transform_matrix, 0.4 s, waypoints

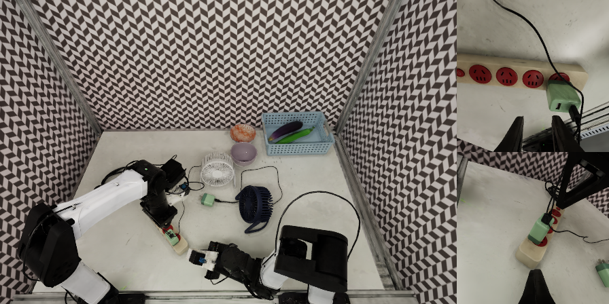R 142 56 73, 43 84 -33, 88 -31 36, 0. L 226 165 115, -5 7 -100, -66 -75 -2, 31. Camera -115 -55 875, 64 1 -77, 0 -100 -1
right matrix: -0.206 0.881 0.427 0.142 0.442 -0.305 0.844 0.056 0.873 0.362 -0.326 0.073; gripper: 0.000
left matrix: 0.745 -0.665 -0.054 0.226 -0.661 -0.747 0.074 0.165 -0.089 -0.020 -0.996 0.115; gripper: 0.031

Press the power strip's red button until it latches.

right matrix: -0.206 0.880 0.428 0.141 0.441 -0.307 0.844 0.056 0.874 0.362 -0.325 0.073
left matrix: 0.741 -0.626 0.244 0.263 -0.605 -0.779 -0.162 0.218 0.291 -0.028 -0.956 0.119; gripper: 0.012
